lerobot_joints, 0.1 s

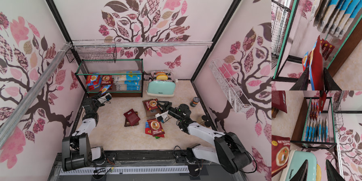R joints 20 71 23 42 -29 -94, 311 -106 203, 65 75 -9, 5 8 100, 37. L joints 10 74 33 31 18 66, 404 323 214, 98 -15 -16, -21 -42 -88, 28. Camera -123 61 883, 64 0 -77, -2 -100 -1
{"right_j1.pos": 20.4, "right_j2.pos": 70.8, "right_j3.pos": 22.8, "right_j4.pos": 41.7, "right_j5.pos": -28.8, "right_j6.pos": -93.7, "right_grip.pos": 41, "left_j1.pos": 10.3, "left_j2.pos": 74.2, "left_j3.pos": 32.9, "left_j4.pos": 31.4, "left_j5.pos": 18.3, "left_j6.pos": 66.3, "left_grip.pos": 31}

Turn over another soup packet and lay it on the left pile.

{"right_j1.pos": 20.4, "right_j2.pos": 70.8, "right_j3.pos": 22.8, "right_j4.pos": 41.7, "right_j5.pos": -28.8, "right_j6.pos": -93.7, "right_grip.pos": 41, "left_j1.pos": 14.0, "left_j2.pos": 78.4, "left_j3.pos": 38.4, "left_j4.pos": 29.1, "left_j5.pos": 21.0, "left_j6.pos": 72.6, "left_grip.pos": 28}
